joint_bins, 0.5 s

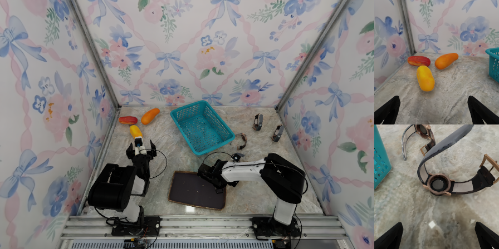R joints 58 109 57 -46 51 103, 259 -138 37, 61 -49 -63, -65 -76 -4, 93. L joints -6 90 9 74 -19 0, 352 325 127, 97 23 -11, 23 -97 -3, 93. Camera -125 106 871, 63 -2 -77, 0 -100 2

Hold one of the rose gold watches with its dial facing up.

128 129 128 127 128 129 255 128 128 128 128 128 128 255
